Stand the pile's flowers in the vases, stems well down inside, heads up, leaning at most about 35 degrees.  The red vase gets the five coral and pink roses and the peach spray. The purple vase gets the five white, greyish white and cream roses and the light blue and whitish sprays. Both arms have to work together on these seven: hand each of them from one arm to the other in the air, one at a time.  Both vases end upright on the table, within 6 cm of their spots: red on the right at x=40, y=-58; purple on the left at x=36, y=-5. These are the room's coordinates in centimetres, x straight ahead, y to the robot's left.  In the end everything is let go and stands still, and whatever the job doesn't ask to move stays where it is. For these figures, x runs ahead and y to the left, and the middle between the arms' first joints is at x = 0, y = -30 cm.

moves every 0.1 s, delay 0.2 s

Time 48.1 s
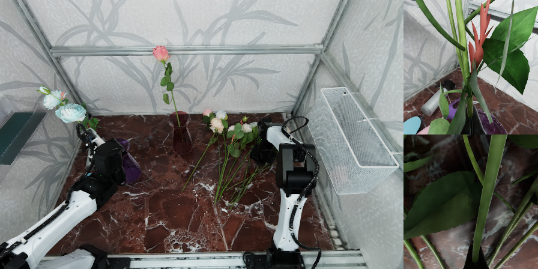C551 R566719376500600499583499445001 L410653366450516585581476553001

L497508496
L498507496
L499504498
L500502499
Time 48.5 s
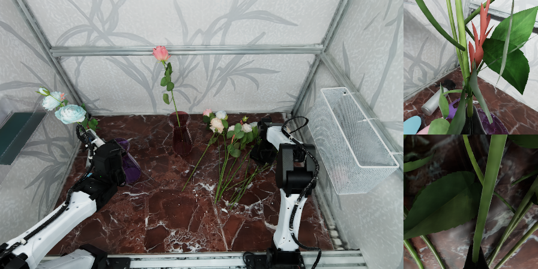C551 R566719376500600499583499445001 L410654365449516585581476553001

L500502500
L500502500
L499502499
hold
hold
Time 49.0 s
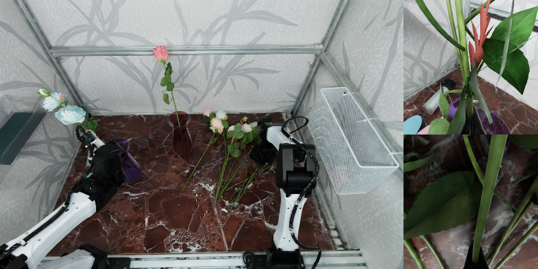C551 R566719376500600499583499445001 L409654365450516585581476553001

R502492502503500498499 L499511498501500498499
R503485505506500496499 L498521497503500496499
R508472512510500493499 L498521497504500496499
R513460518515500490499 L499511499506500495499
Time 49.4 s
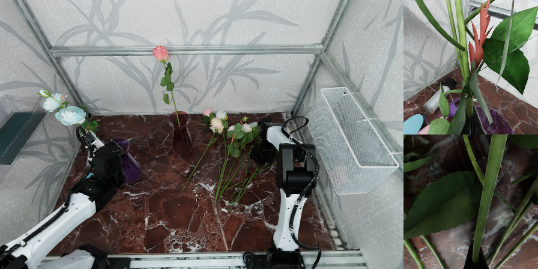C551 R566719376500600499583499445001 L409658364450518585581477553001

R514453522517500489499 L500500501507499496499
R511444521518500490499 L500501501505499497530
R507440517518500490499 L500501501503500498530
R504435515518500490499 L500502501501500499520
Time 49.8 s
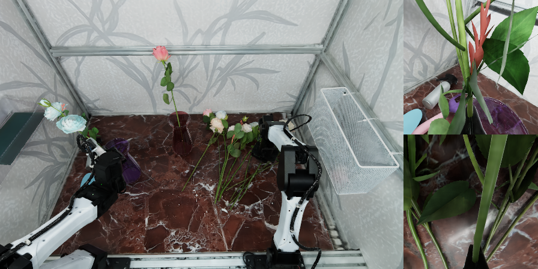C551 R569712379507600507583498444001 L408661363450516585580472552010

R503444513515500492499
R501443509515500492499
R500443506515500492499
R498438502515499492499
